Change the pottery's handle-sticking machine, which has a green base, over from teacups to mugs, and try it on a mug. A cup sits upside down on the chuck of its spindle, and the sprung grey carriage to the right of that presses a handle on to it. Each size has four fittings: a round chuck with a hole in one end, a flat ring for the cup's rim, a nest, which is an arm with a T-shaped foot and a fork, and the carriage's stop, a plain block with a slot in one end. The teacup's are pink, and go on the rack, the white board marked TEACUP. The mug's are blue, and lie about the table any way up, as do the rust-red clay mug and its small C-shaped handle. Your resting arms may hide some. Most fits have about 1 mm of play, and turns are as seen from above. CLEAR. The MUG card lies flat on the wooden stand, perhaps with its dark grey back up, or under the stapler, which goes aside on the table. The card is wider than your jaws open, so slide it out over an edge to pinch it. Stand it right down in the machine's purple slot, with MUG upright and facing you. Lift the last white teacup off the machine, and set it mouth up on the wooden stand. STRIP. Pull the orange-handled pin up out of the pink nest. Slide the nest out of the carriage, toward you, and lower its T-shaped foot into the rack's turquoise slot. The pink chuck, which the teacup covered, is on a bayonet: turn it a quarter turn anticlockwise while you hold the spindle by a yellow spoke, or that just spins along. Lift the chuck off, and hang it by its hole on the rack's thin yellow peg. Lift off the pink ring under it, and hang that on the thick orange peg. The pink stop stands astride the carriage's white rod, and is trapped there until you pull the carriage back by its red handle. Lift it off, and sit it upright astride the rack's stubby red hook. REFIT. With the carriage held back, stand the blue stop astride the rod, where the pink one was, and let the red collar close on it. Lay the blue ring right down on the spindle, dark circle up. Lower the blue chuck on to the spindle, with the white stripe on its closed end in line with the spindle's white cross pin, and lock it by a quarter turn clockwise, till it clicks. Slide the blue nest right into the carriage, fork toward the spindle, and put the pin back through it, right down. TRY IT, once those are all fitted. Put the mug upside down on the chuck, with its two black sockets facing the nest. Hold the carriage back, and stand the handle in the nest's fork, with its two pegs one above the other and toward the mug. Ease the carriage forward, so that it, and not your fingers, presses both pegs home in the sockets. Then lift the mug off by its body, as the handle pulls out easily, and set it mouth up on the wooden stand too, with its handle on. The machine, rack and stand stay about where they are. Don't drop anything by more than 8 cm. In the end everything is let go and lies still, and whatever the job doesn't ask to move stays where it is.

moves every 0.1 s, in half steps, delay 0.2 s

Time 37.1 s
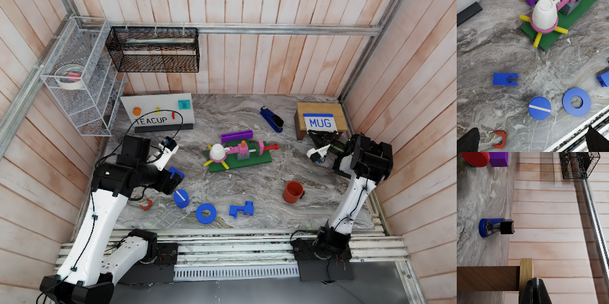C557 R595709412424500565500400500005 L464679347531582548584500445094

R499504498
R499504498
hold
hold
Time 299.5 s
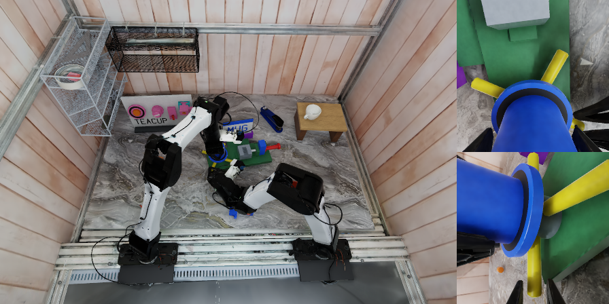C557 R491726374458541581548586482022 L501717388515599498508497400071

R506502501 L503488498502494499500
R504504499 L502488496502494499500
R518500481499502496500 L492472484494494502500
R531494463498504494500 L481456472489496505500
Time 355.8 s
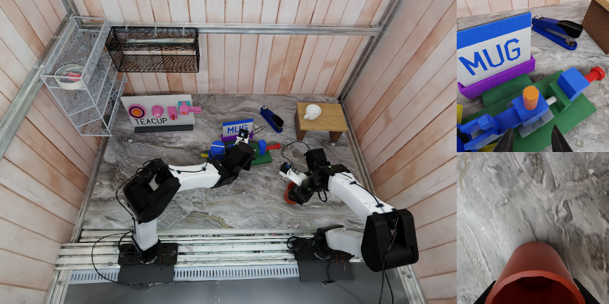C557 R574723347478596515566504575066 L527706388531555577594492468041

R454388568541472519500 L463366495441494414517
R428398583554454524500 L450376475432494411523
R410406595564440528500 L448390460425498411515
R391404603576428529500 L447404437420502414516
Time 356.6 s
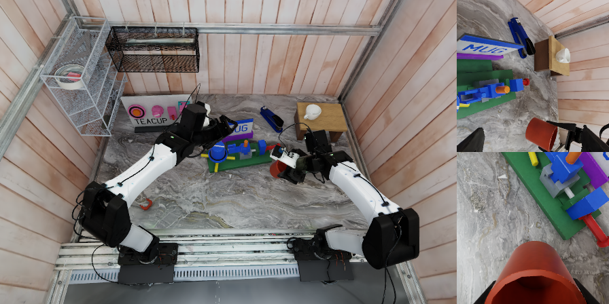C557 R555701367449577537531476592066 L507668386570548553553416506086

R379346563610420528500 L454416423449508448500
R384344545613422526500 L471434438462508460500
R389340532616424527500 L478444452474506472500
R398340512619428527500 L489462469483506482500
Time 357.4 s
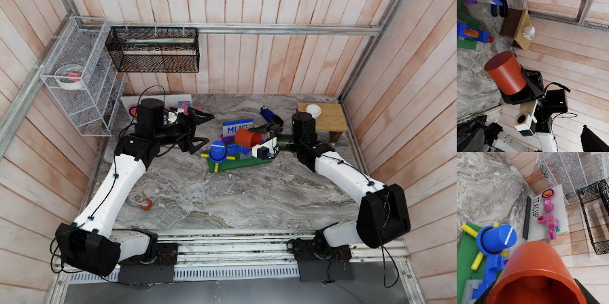C557 R526675379411530534490413549066 L495651373585533542521407531086

R445388464597454524500 L499488498
R460410471578466520500 L500490500
R470426477561474517500
R484440487542484513500
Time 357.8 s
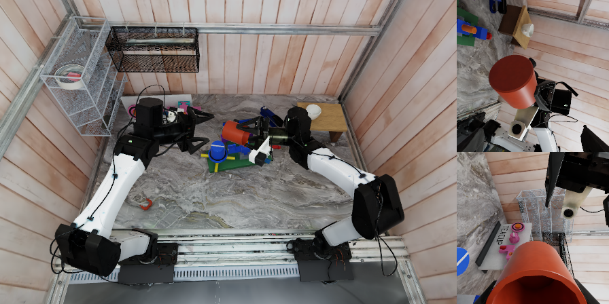C557 R516664375402510517491401507066 L495650373586532540520407532086

R491450494531490511500 L499506503
R494456499525494510500 L499506503
R496460501520496508500
R497462502517498508500
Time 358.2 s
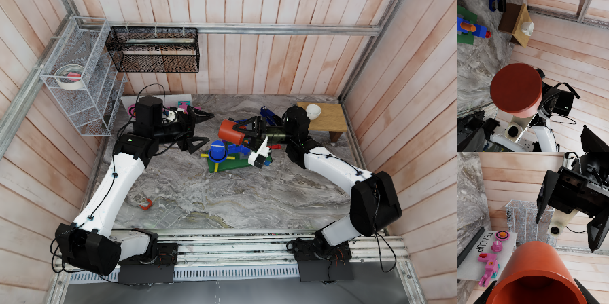C557 R513660373401504510495400492066 L495649373586533540520408533086

R497462502517498508500
R497468502514500507500
R498480501509500503500
R498494501
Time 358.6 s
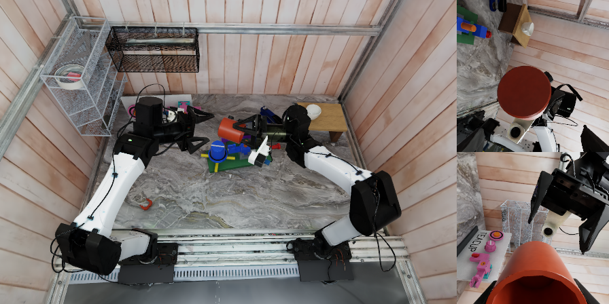C557 R513657373400501509497401487066 L495650373586533540520408533086

hold
hold
hold
hold
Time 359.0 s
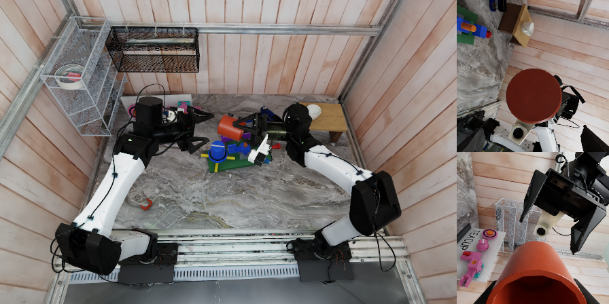C557 R512655373400500509499401483066 L495650373586533540520408533086

L518504505501498502500
L533508510502498503500
L545514518
L547516524504496502500
L533510524506494501500
L527506523506494501500
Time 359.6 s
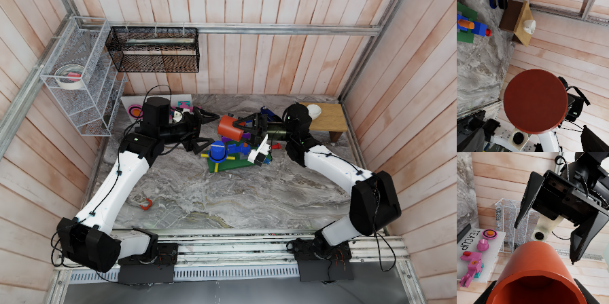C557 R512655373400500509499401483066 L500651373586534538522408533086

L523506521506494501500
L522508519
L516506513
L513502513
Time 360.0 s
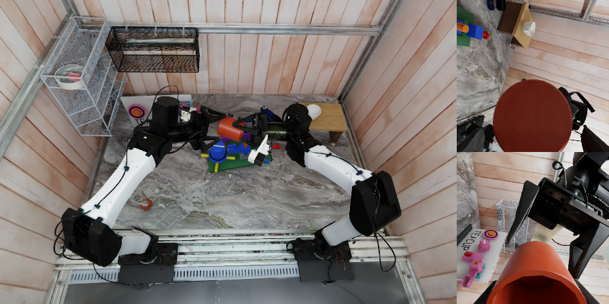C557 R512655373400500509498401484066 L505653376585534539522408532086

L515502512
L518504512
L514504510
L513502508
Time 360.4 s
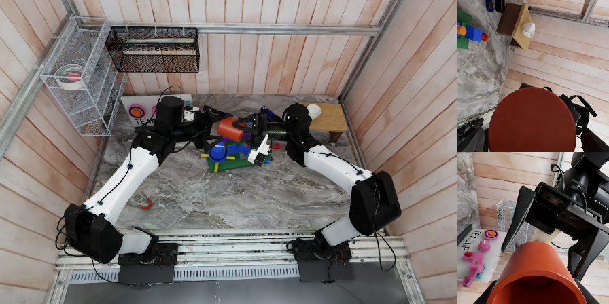C557 R512655373400500509498401484066 L506654377585534540522408532086

L513498508
L512498507
L507498507
L504496507
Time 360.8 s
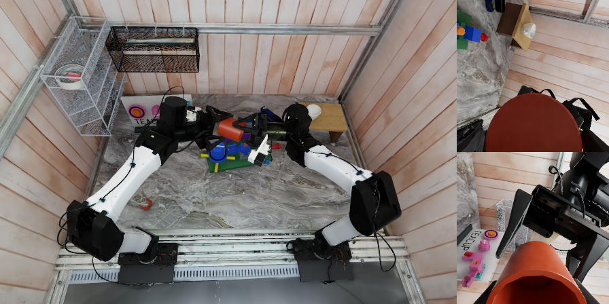C557 R512655373400500509498401484066 L508655378585534540522408532086

L503494505
L503496505
L505496504
L505496504
L504498502
hold
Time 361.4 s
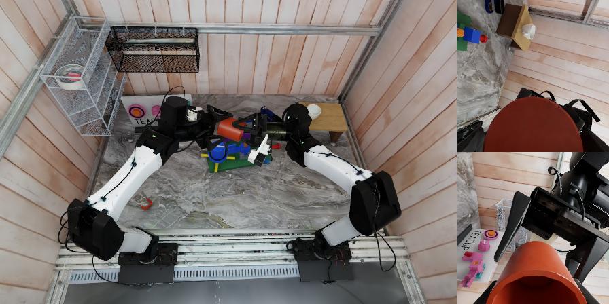C557 R512655373400500509498401484066 L508655378585534541522408531086

hold
hold
hold
L499498498500502500495
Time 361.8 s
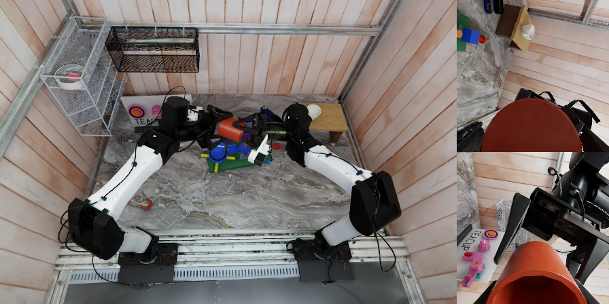C557 R512655373400500509498401484066 L509655379584534542522408531086

L499498498500502500495
L499498498500502500490
L500498500500502500490
L500498500500502500490
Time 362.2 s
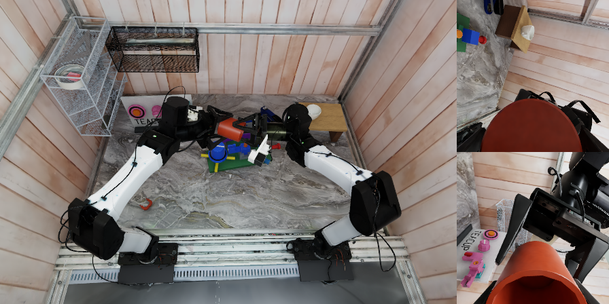C557 R512655373400500509498401484066 L509655379584534542522408531078

L501498497500502500490
L501498497500502500490
L501498497500502500490
L501498497500502500495
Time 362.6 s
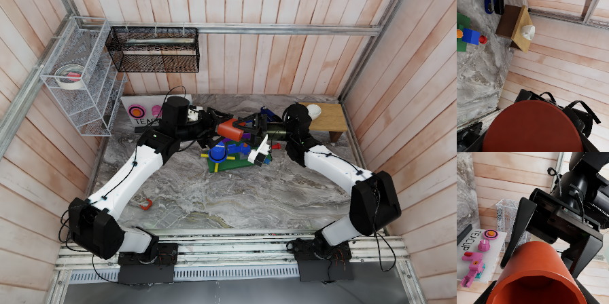C557 R512655373400500509498401484066 L509655379584534541522408531067

L501498497500502500495
L501498497500502500495
L502498496500502500505
L502498496
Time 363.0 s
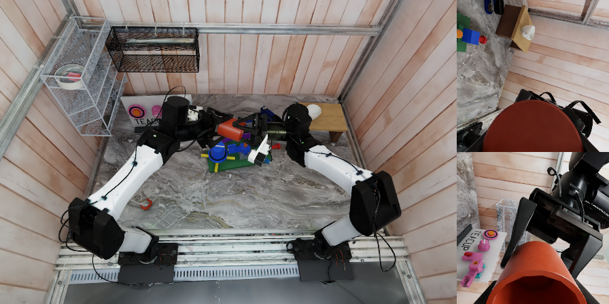C557 R512655373400500509499401484066 L509655379584534541522408531067

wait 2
R500502500500500500514
R500502500500500500514
R500502500500500500510
L498498504
L497498507
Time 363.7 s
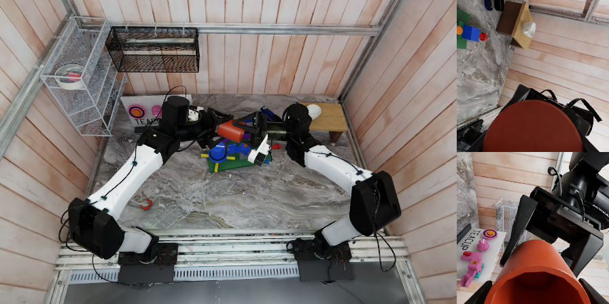C557 R512655373400500509499401483078 L509655378585534539523408532067

L497498507
R521502488497494499500 L498498504
R542502477497488499500 L498498504
R574508485487494499500 L486500507514496507500
R599512495479504497500 L473502510525496517500
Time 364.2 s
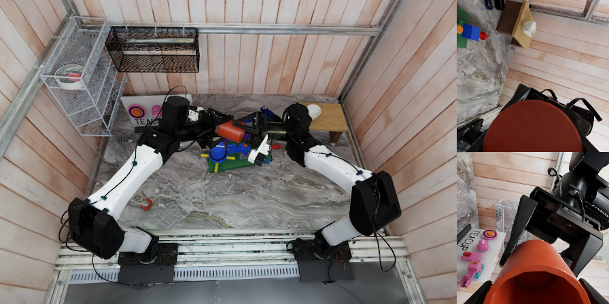C557 R513655372400500507499401483079 L509655378585535539523408532067

R601510508458518499500 L473516520543498532500
R592514516441530498500 L474532529554500546500
R567522518418538499500 L476550537566506564500
R552530521402544500500 L478568546572508577500
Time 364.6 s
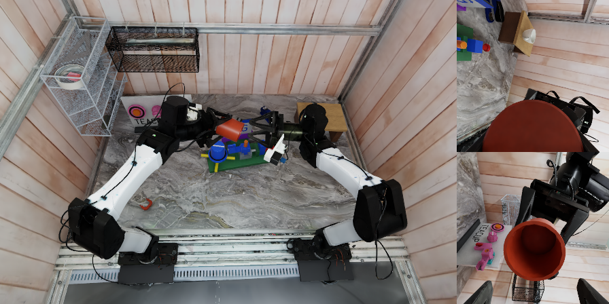C557 R529656375401502515498400495079 L507656381581537545532407517067

R548540521391554502500 L478584550573514589500
R551548524387560503500 L479590548570518595500
R560552518385568504500 L474590544566524600500
R568556513386572505500 L470584539565526603500
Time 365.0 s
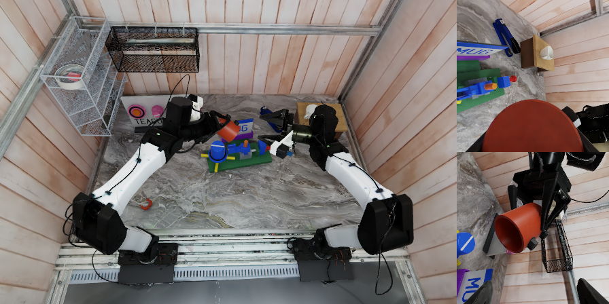C557 R534659377405510531500405532079 L505663386571546554560421488067

R579556503390578508500 L471576536559528600500
R585554494393582508500 L473568532553530595500
R592558480398586509500 L479564526542526578500
R597560470401588510500 L485556522532522563500
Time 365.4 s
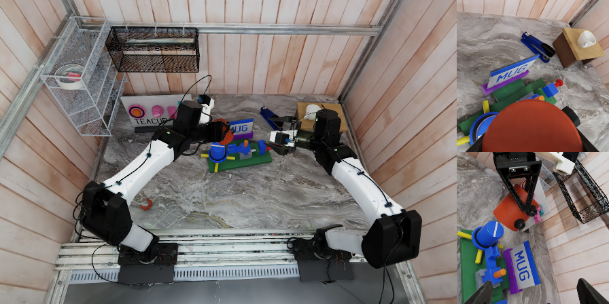C557 R543666378419531550519433572079 L504675391555557561584463460067

R606564454406594509500 L489562509519514543500
R611564444409598507500 L490572499507508529500
R614556430418598506500 L489562495500504519500
R615550420426598503500 L493544497498502511500
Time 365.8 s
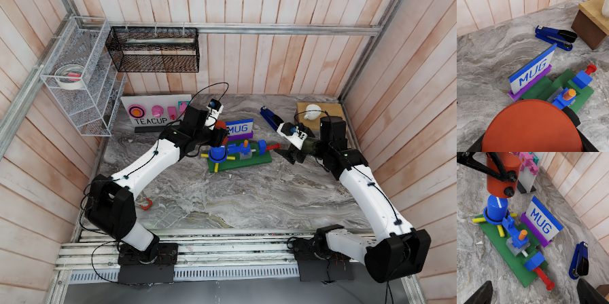C557 R557676372444557559556474578079 L503684393544562565584495447067

R608540417439592502500 L497522499502500506500
R599530418451584501500 L497516499
R579518434467566500500 L496518498
R561508448477550501500 L497520495
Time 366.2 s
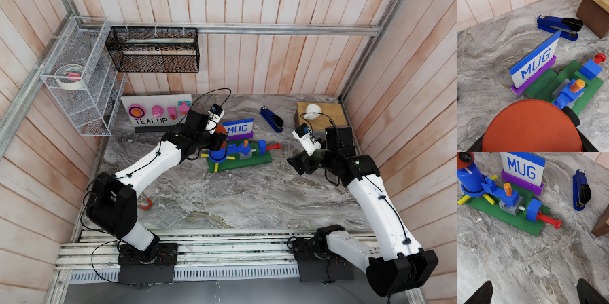C557 R570681361469576557585495553079 L502687393543564564584498446067

R540502466487532502500 L497518495
R526498481493522500500 L499508498
R516496487497514499500
R512492492500510500500
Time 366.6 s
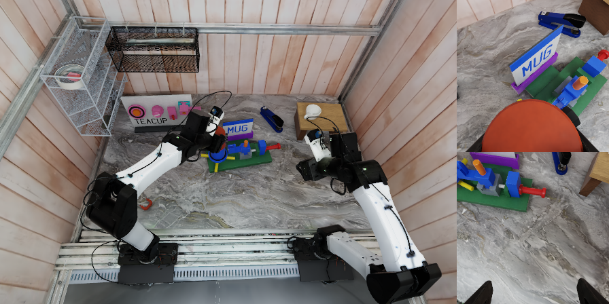C557 R576682356479581555593499538079 L502689392542565564584499446067

R510490493501506502500
R507490493
R504490495
R503494498
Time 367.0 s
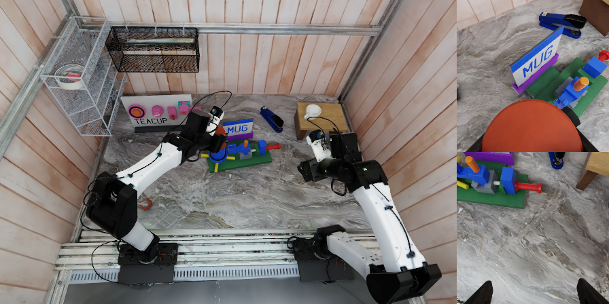C557 R577683355481582554594499534079 L502689393542564564584499446067

hold
hold
hold
hold
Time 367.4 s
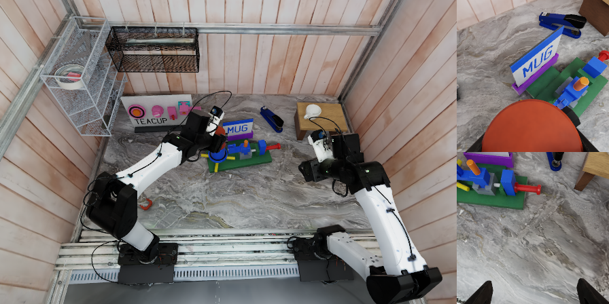C557 R578682355481581555594500533079 L502689393542564564584499446067

hold
L500502500498494501500
L500504500499488503500
L500504500501482502500
L497504502501476502500
L493504504500472500500
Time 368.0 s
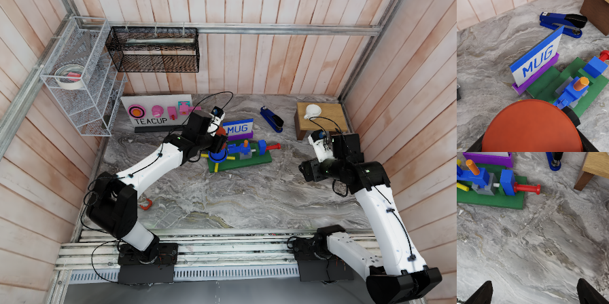C557 R578682355481581555594500533079 L503689392540564565585501447067

L490502507500470500500
L490506507502476499500
L490510507502482499500
L490510507501488497500
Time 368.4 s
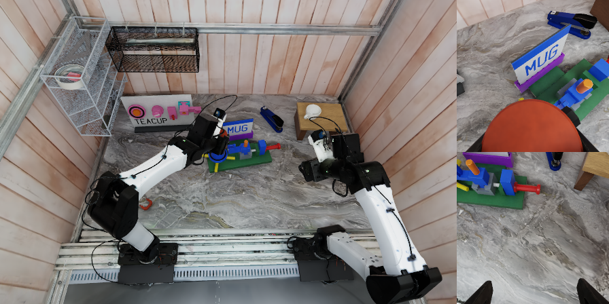C557 R578682355481581555594500533079 L503690392532565569590503456067

L493506507501490497500
L496500508501494497500
L496498508501494497500
L496498505501494497500
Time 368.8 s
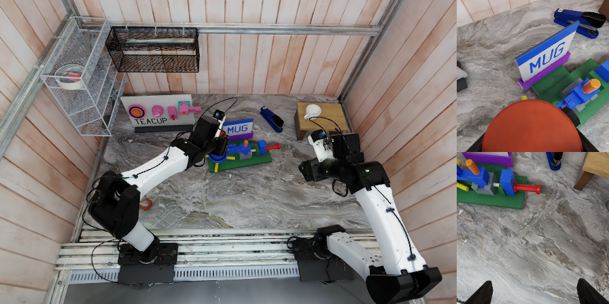C557 R578682355481581555594500533079 L502692392530565570591503459067

L496498505501494497500
L496498505
L498498504
hold
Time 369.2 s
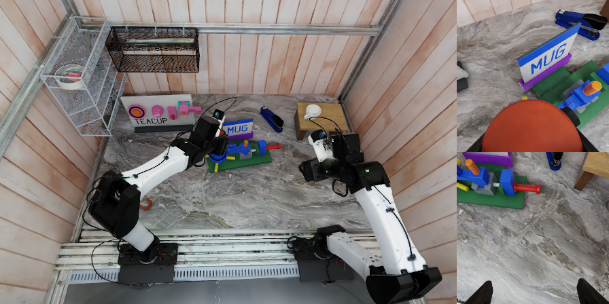C557 R578682355481581555594500533079 L502692392529564571592503460067

hold
hold
hold
L500502500
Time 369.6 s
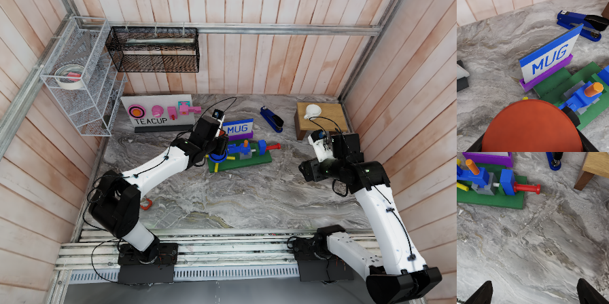C557 R578682355481581555594500533079 L502692393528564571592502461067

L500506500
L500510500
L500514500
L499514498
L499510498
L499506498
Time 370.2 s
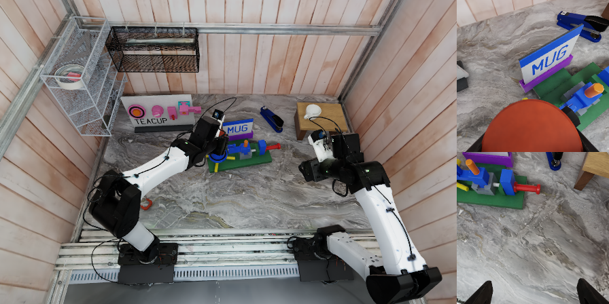C557 R578682355481581555594500533079 L502692393529564572592502461067

L499504498
L499504498
L499504498
hold
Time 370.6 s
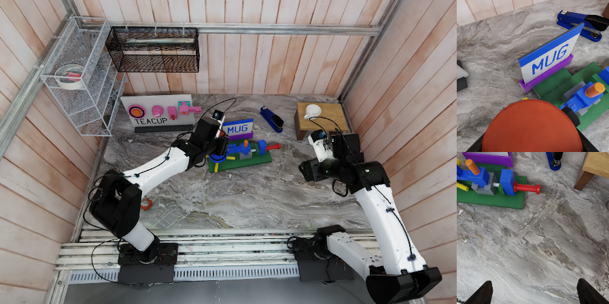C557 R578682355481581555594500533079 L502693393529564572592502461067

hold
L501506497
L501510497
L500514500
L498514501
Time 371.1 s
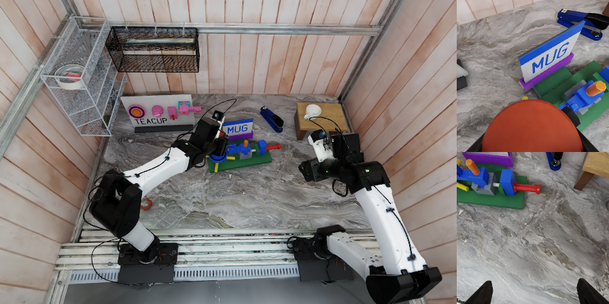C557 R578682355481581555594500533079 L502694393528564571592502461067

L498514501
L501516502
L501518502
L500520500
